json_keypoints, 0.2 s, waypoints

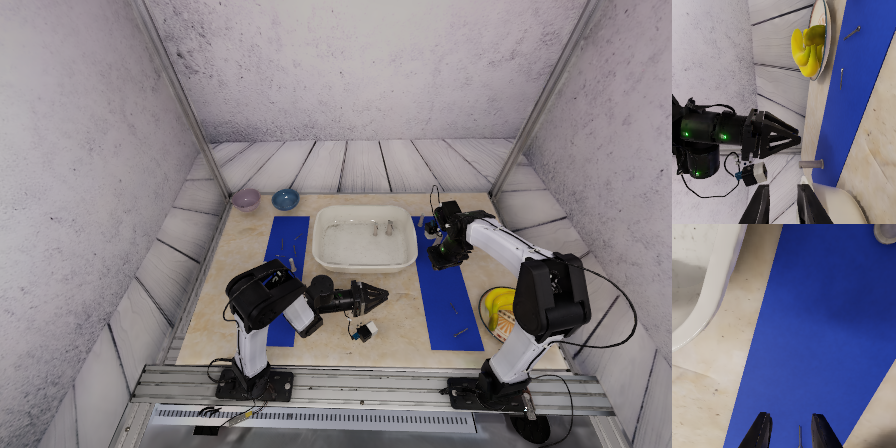R 337 -225 96, 14 3 -99, 31 -95 1, 22. L 214 -40 125, 17 -98 -4, -2 4 -100, 16. Camera -157 50 862, 65 6 -76, 4 -100 -4
{"right": {"points": [320.7, -229.1, 214.8, 330.7, -205.3, 95.7, 344.0, -245.5, 96.3]}, "left": {"points": [193.9, 78.1, 129.5, 213.8, -39.5, 107.1, 214.4, -40.7, 142.8]}}

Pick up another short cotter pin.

{"right": {"points": [298.6, -243.5, 200.2, 300.8, -220.4, 80.6, 314.8, -260.3, 80.6]}, "left": {"points": [193.9, 78.1, 129.4, 213.8, -39.5, 107.6, 214.4, -40.7, 142.0]}}
